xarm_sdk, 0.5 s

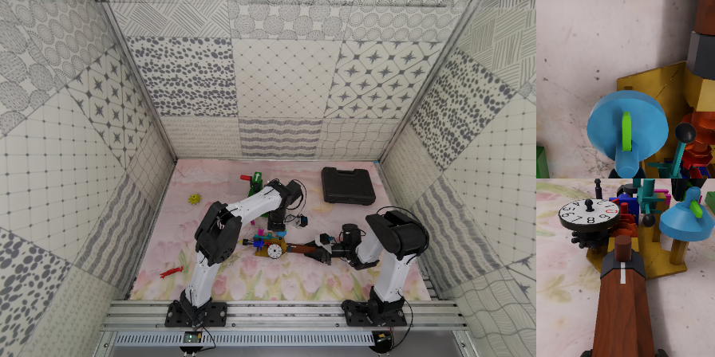R 220 -101 22, 11 96 -27, 99 -12 -2, 32. L 291 30 78, 0 1 -100, -99 11 0, 9. Camera -116 76 888, 64 -1 -77, 0 -100 2
right.set_servo_cartesian([220.5, -100.8, 22.2, -175.9, -74.2, 79.4])
right.set_gripper_position(301)
left.set_servo_cartesian([291.4, 29.8, 77.9, -180.0, 0.4, -96.1])
left.set_gripper_position(84)

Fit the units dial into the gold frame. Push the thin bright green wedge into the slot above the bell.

right.set_servo_cartesian([220.1, -100.8, 21.9, -175.3, -74.2, 78.8])
right.set_gripper_position(0)
left.set_servo_cartesian([290.0, 30.4, 77.8, -180.0, 0.3, -96.1])
left.set_gripper_position(0)
